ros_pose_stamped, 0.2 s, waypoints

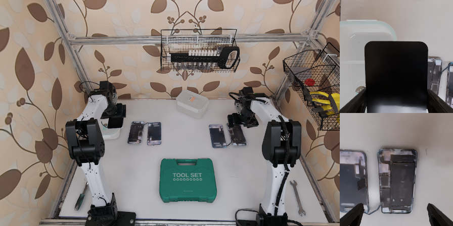R 458 -270 75, 17 2 -99, 12 -99 0, 91. L 468 377 123, 37 5 -93, 13 -99 0, 78. Camera -176 18 893, 66 7 -75, 7 -100 -4
right_pose: {position: {x: 0.4582, y: -0.2696, z: 0.0746}, orientation: {x: -0.995, y: -0.058, z: -0.085, w: 0.004}}
right_gripper: {position: 0.0913}
left_pose: {position: {x: 0.4676, y: 0.3768, z: 0.1227}, orientation: {x: -0.979, y: -0.066, z: -0.192, w: 0.013}}
left_gripper: {position: 0.0778}

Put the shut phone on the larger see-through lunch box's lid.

right_pose: {position: {x: 0.4582, y: -0.2696, z: 0.0747}, orientation: {x: -0.995, y: -0.057, z: -0.086, w: 0.003}}
right_gripper: {position: 0.0915}
left_pose: {position: {x: 0.4715, y: 0.4002, z: 0.1132}, orientation: {x: -0.979, y: -0.064, z: -0.193, w: 0.013}}
left_gripper: {position: 0.0551}
